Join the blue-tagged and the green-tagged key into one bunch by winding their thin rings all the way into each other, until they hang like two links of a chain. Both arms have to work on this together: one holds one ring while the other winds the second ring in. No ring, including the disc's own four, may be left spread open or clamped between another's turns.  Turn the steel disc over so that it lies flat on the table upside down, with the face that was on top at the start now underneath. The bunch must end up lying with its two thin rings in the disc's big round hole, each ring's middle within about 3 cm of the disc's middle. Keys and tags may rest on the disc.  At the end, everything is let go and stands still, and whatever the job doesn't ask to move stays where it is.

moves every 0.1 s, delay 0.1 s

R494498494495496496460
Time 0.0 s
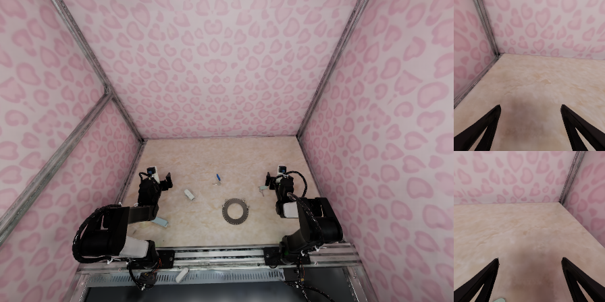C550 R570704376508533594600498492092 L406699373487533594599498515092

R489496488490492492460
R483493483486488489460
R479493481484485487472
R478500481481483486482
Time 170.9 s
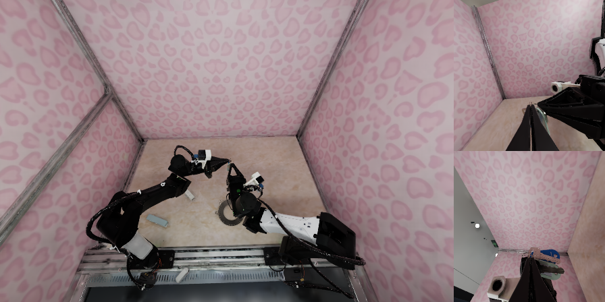C550 R504643352486484598483597514002 L501641356597481513517518403002

R499503500497496528499 L500500500500501495499
R499503500497495528499 L499500500499500495499
R500502500497497521499 L499499500500500497499
R500502499498498514499
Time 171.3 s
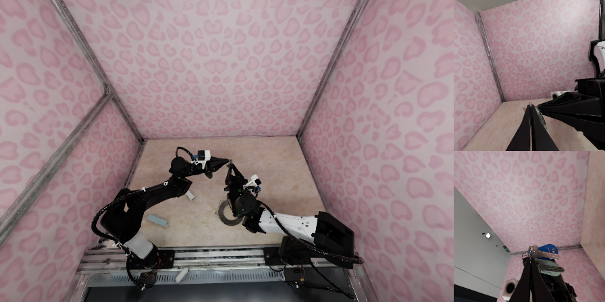C550 R504644352486483598460591510002 L501641356597478513517517403002

R501501500499499508499
R501501500499500505499
R501502500499500504499
R501502500499500503499
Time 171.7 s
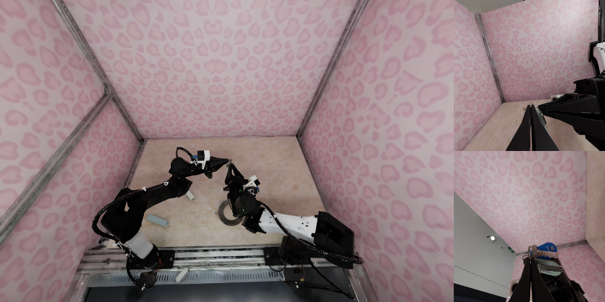C550 R504644352486483598455589509002 L501641356596477512517518403002

R501502500
R501502500
hold
hold
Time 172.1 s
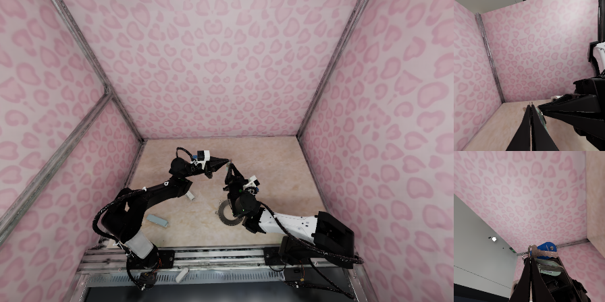C550 R504644352486483597453588508002 L501641356596477512517517403002

hold
L500500500500500499514
L500500500500499499509
L500501501499499500505
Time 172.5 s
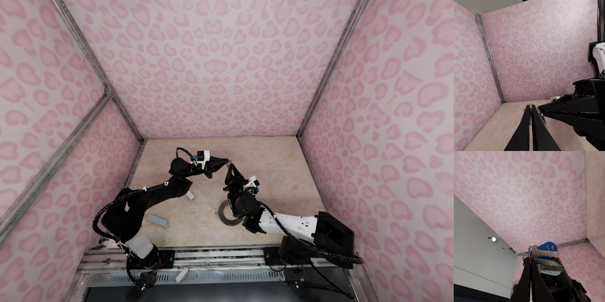C550 R504646353487486598456590507002 L501639354596474510516521404012

R499491498 L501507504496499502500
R499486498503499504499 L501510506494499503500
R499486498503499504499 L501510506494499503500
R500487498503499504499 L501509506495499503500
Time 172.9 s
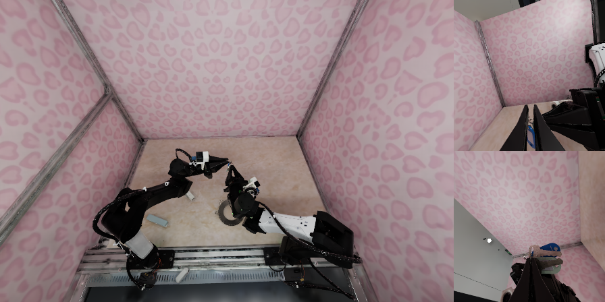C550 R504648353487487598458590506002 L501639354596474510516521403010

R500487498503499504499 L501507505496499502500
R500488499503500504499 L500505504497499501500
R500490499502500503499 L500502503
R500493499 L500501502
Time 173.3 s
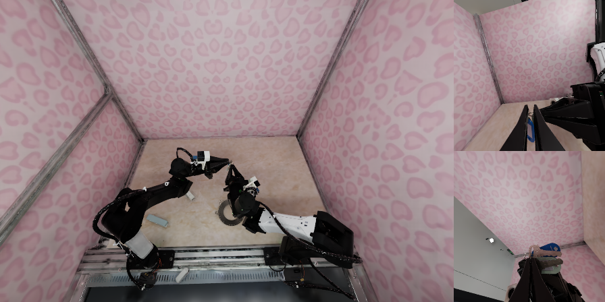C550 R504645353487484598454589508002 L502641355597476511515518403010

R500498499
hold
hold
L489504500499498507500
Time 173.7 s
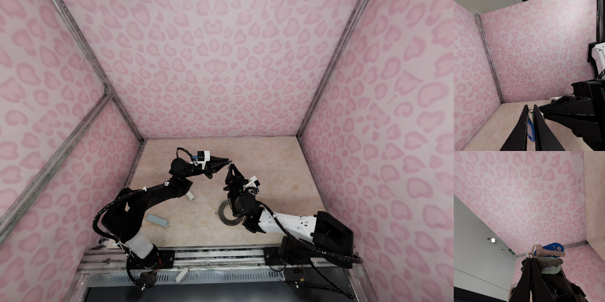C550 R504645353487484598454589509002 L501641355596476512516517403010

L481507499499497512500
L480505497500498512500
R499499499501501492499 L486500495502499511500
R499499499502503484499 L496502495502501511500
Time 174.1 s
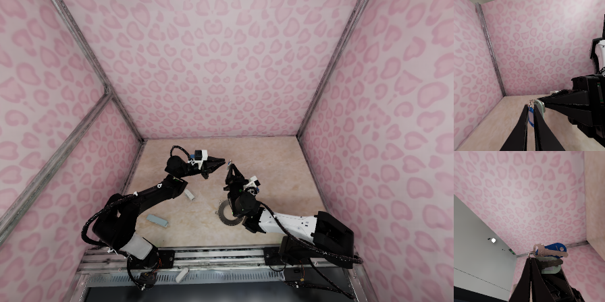C550 R505644353487484598455589509002 L496642355598485517519515403010

R499499500503504477499 L500502495501501511500
R500499500503505474499 L500496496502501510500
R500499500503505472499 L499489495504500509500
R499499500503506471499 L499486495505500509500
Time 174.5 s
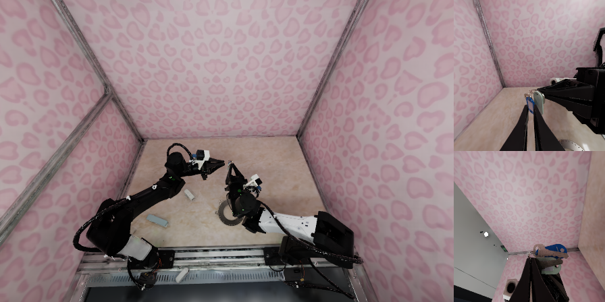C550 R504644352487483598476596513002 L497645356598498518518513403010

R499499500503506471499 L499486495505500509500
R499500499503506471499 L499487495505500509500
R500501500503506470499 L499489496504500509500
R500501500503507470499 L499489496504500509500
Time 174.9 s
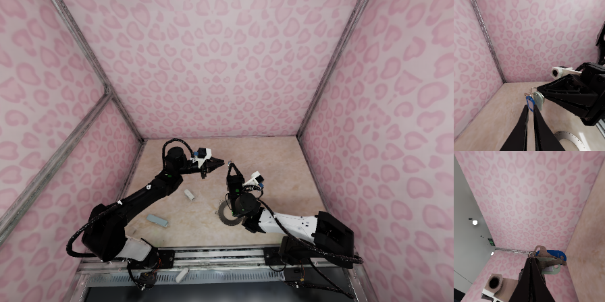C550 R504643352487483598503598518002 L496644356598507519518514403010

R500501500503507470499 L499488495504500509500
R499501500503507471499 L500487494504500509500
R499501500503507470499 L500486493505500508500
R499502501502507470499 L500485492505501508500
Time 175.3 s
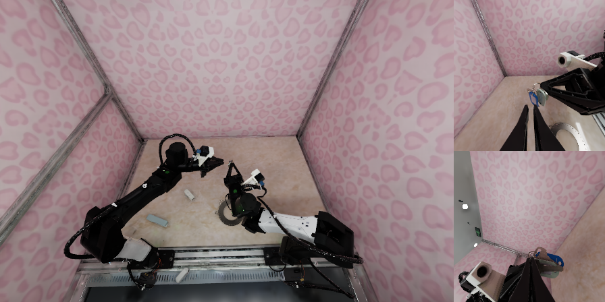C550 R504642352488482598531593521002 L496644356596517522519514403010

R498503501502507470499 L500485493504501508500
R498503501502507470499 L500485493504501508500
R498504501502507469499 L500486493504501508500
R497504501502507469499 L500489493503501509500
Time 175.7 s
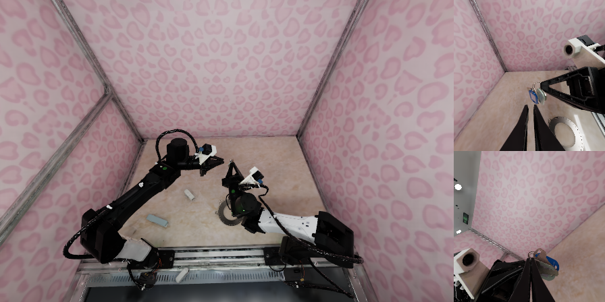C550 R505641352489481598556580522002 L496643356594526523519516403010

R497505501502507469499 L500490494503501509500
R497504501502507469499 L501491495502501509500
R497505501502507469499 L502494496502501509500
R496505501502507470499 L502497497501501509500
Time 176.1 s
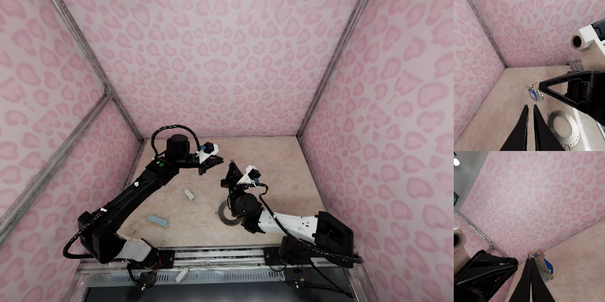C550 R505641351490480598577561520002 L495640355591534524519518404010

R496505501501507470499 L502498497500501509500
R496505502501507470499 L502496497500501509500
R497505502501507470499 L502495497501501506500
R497506502501507469499 L502495497502502504500
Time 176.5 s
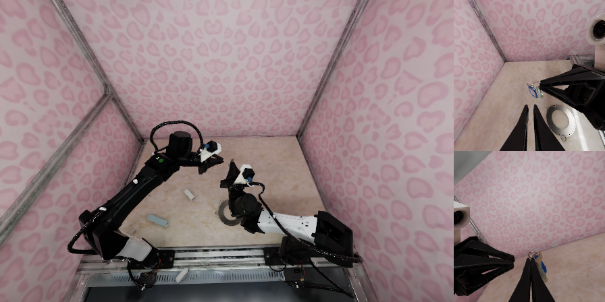C550 R505640351490480597591537517002 L495640355587543525519518403010

R497506501501506473499 L505497498502503502500
R496506501501505477499 L508495499503503500500
R496506501500505481499 L512495500503503499500
R497506502500504483499 L513495500504503498500
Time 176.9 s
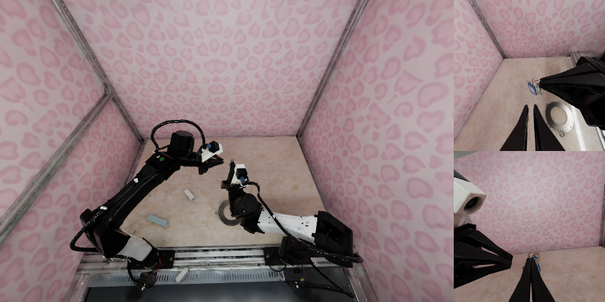C550 R505640351490480597598515513002 L496642355585546525519517403010

R497506502500503488499 L511493501504503498500
R498506502500502492499 L508490501504503497500
R498506502499502495499 L506489501504503497500
R497507502499501497499 L506487501505503497500
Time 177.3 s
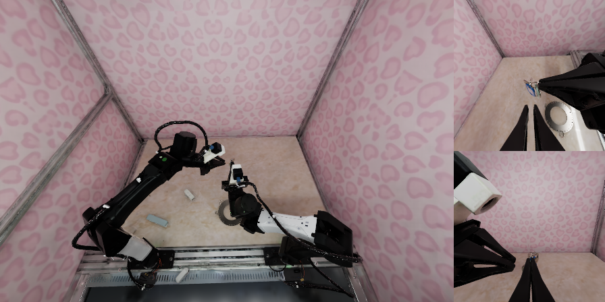C550 R505640351491480597599506511001 L497643354585547524518516403010

R497507502 L506487501505503497500
R497507502 L506487501504503496500
R498506502 L505489500504503497500
R499504501 L505491499503503497500
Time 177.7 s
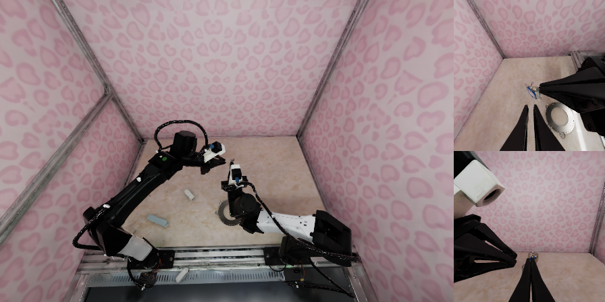C550 R504641351491481598599504510001 L497641355585546525518518403010

L504494498502502498500
L503497498
L501499498
hold
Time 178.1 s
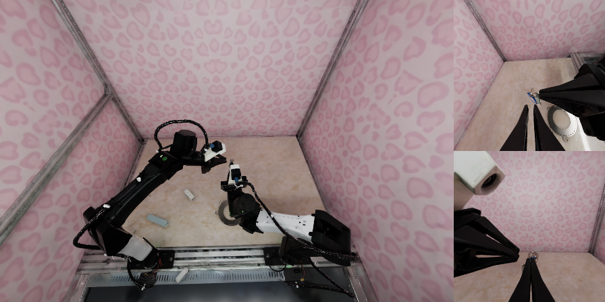C550 R504641352491481598599503510001 L498640355586544524517520403010

hold
hold
hold
R499501500501501492499 L490497498
R498501500502503484499 L481492495
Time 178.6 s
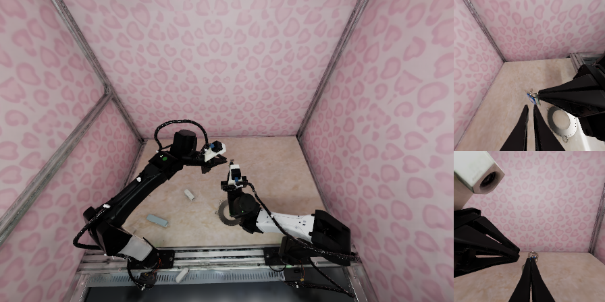C550 R504641352491481598599503510001 L499640355587544524517520403010

R498502500503504477499 L481495495501502494500
R497502500504505473499 L481497495503503487500
R497502500504505471499 L485500494504504481500
R497502500504505469499 L491498497505505477500
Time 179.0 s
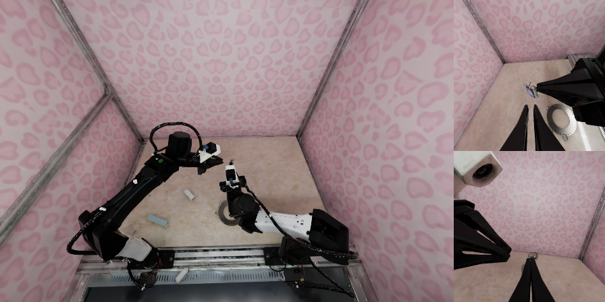C550 R504642352491480598598482505001 L494643354590537522516519403010

R497502499505505469499 L494491500506505475500
R497502499505505468499 L493486500507505473500
R496504499505505468499 L492483499507505473500
R496504499505505468499 L491481498508505472500
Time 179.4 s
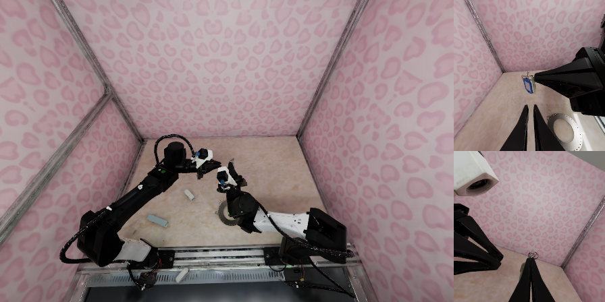C550 R504641352491478597589455498001 L492647354597516518516516403010

R496504499505504469499 L491480498508505473500
R496504499505504469499 L491484499507504474500
R497503499504503476499 L492489500504503480500
R496503500504503476499 L490491499503501487500
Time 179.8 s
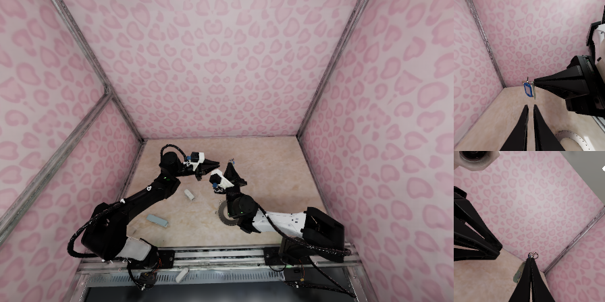C550 R503642352490477597574434491001 L491646354599493514515518403010

R497503500504503476499 L489490499502500492500
R497503500504503479499 L489494500501499495500
R497504499504503477499 L492501502498498497500
R496504499505504475499 L494505504496498499500
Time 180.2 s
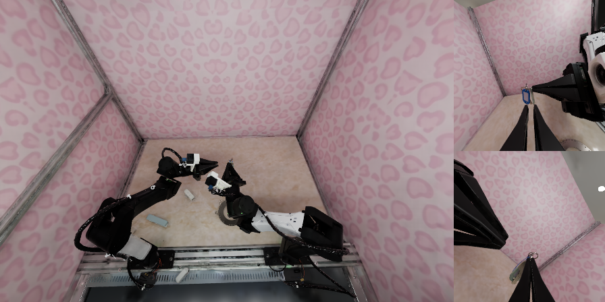C550 R503642352490476596560421487001 L490642352598485510513523404010

R497504499504503480499 L495507506495497500500
R498503500503501486499 L496508506494497500500
R499502500502500492499 L496508507494497500500
R500501499501499495499 L496507507495497500500
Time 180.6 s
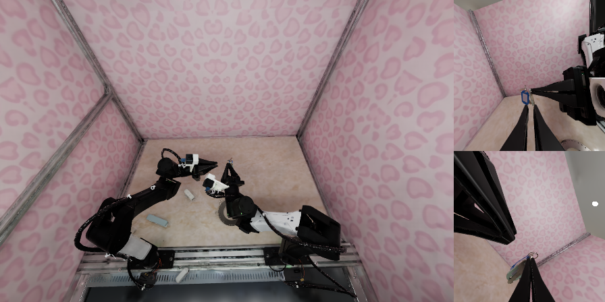C550 R502642352489475596547414483001 L489643352598485510513522403010

R499501499501499496500 L498504506497497500500
R500502499501499497500 L499502504498497500500
L500501503
hold
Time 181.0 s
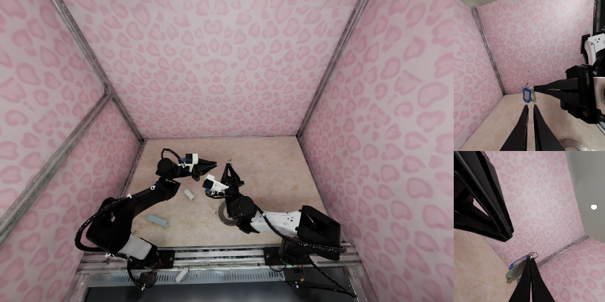C550 R502643352488475596545412483001 L488644353598485513516520403010

hold
R501498500
R501498500
R501498500
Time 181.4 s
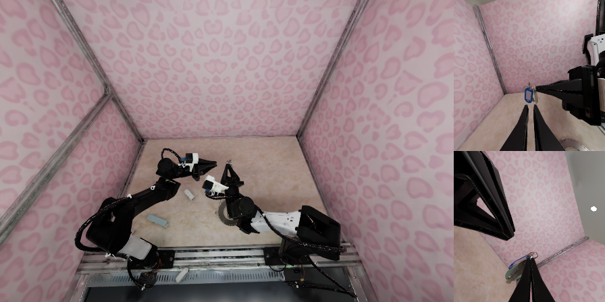C550 R502643351487474596544412483001 L488644354598485514516518403010

L500499498
L500498498
L500498498
L500498498
R502499500499498508500 L500498498
R502499500497495516500 L500498498
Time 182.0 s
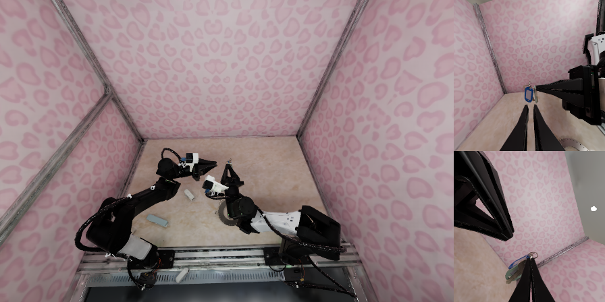C550 R502643351487474596545412483001 L489645354598486514516518403010

R502499500496494523500 L500498498
R501501501495493525500 L500498498
R500503502494492525500 L500498498
R500504502494492526500 L500498499
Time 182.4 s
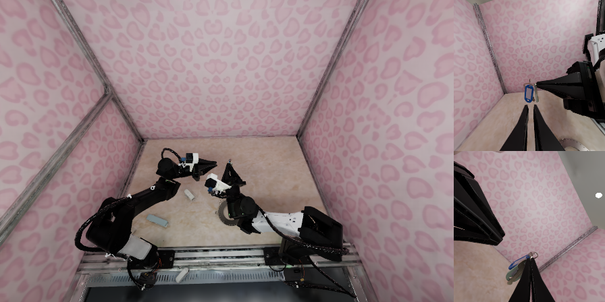C550 R502642351487474596565425489001 L488644354598486514516518403010

R500503501494492527500
R499504501494492527500
R499505502493492526499
R500504502493492526500
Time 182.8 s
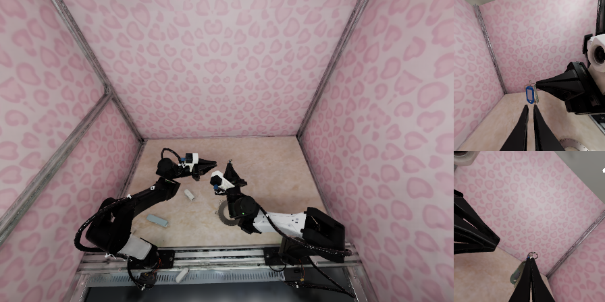C550 R503642351487476596583444497001 L488644354598485514517518403010

R500503502493492527500
R499504502494493527500
R498504502494493527500 L501499499500500502500
R498504502494493527500 L502499500500500504500
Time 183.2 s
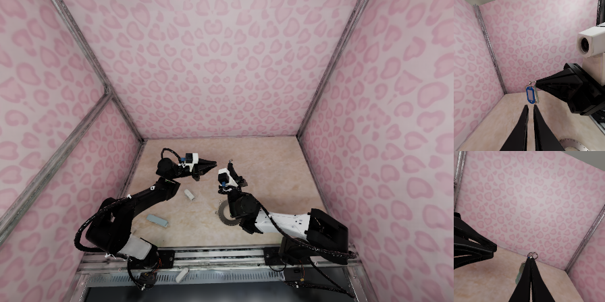C550 R503642351486477596595469506001 L488644354598486514517518403010

R499504502493493527500 L503498500499500505500
R500502501493493527500 L504497501499499506500
R500501501493493527500 L505496502499499506500
R500502502494493527500 L506497501499499507500
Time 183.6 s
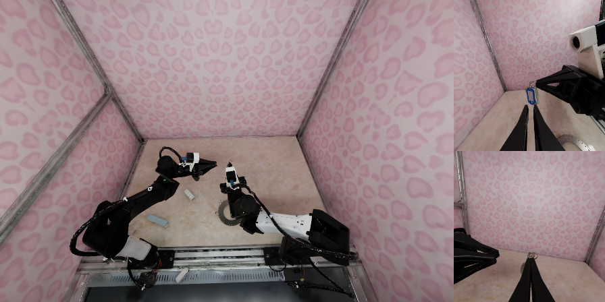C550 R503642351486479597599495514001 L489644354598491515516519403010

R499503502493494527500 L506498502499499507500
R499503502493494527500 L506499502499498507500
R499502502493494527500 L505499503499498507500
R499500502494494527500 L505498502499498507500
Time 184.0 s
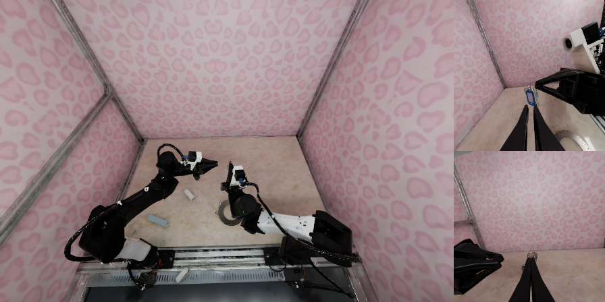C550 R503643351485481597596522519001 L490644353599498515516519403010

R499500502494494527500 L505497503499498507500
R499500502494494527500 L505497502499498507500
R499499502494494527500 L505497502499498507500
R499499502494494528500 L505498501499498507500
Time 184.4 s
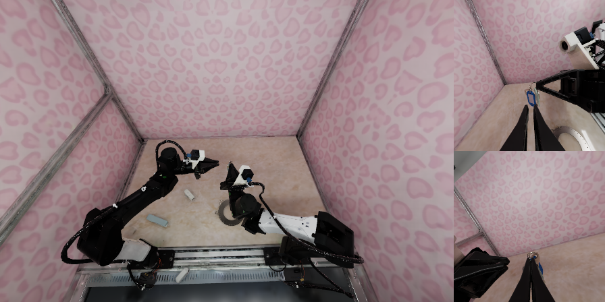C550 R504643351485482597585548522001 L491643354598505517516519403010

R499499502494494527500 L505497501499498507500
R499499502493494527500 L505497501499498507500
R499498502493495527500 L505497501499498507500
R498498502493495527500 L504497500499498507500
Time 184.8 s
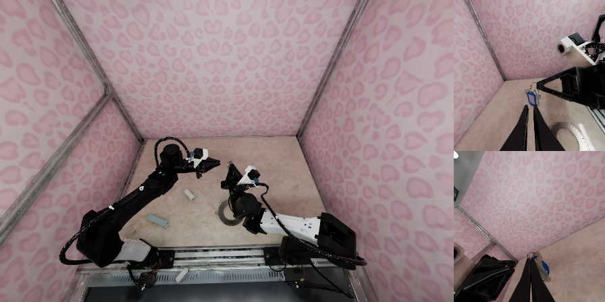C550 R504643351485483597567571523001 L492643354598512519516519403010

R498499502494495527499 L504497500499498507500
R498500502494495527500 L504496500499498507500
R499500502494495527500 L504495500500499505500
R499499502493495527500 L505496500500499503500
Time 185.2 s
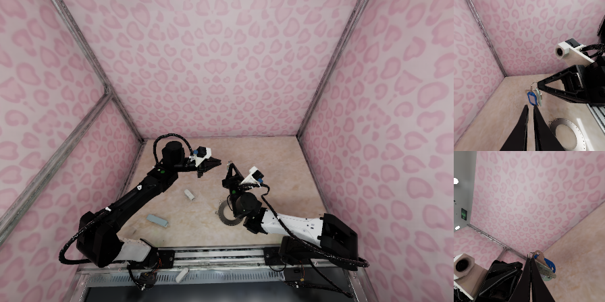C550 R504642351485485598544587521001 L493642354596518520517519403010

R499499502494496523500 L507498501
R499499502495497519500 L509498502
R498500502496497515499 L511497503
R498500502496497514500 L511498505
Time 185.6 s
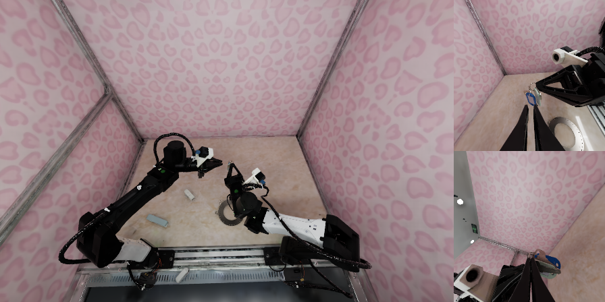C550 R504642351485486598524596518001 L495642353596520521517519403010

R498499502497498509500 L509499506
R498498502498499505500 L507500507
R498498502 L506499506
R498498502 L505498505
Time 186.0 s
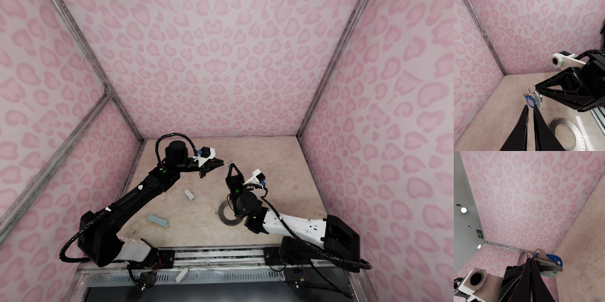C550 R504642351484486598515598516001 L496643354596520521517519403010

R498498502 L505498505
R498498502 L505497505
R498499501 L505498504
R498501501 L503498502
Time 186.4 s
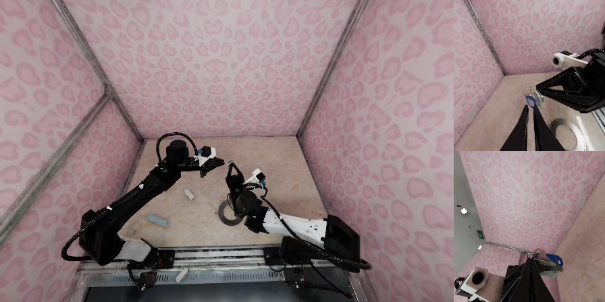C550 R504641351484486598515598516001 L497643355596520521517519403010

R499501500 L502498501
R499501500 L500498501
hold
hold
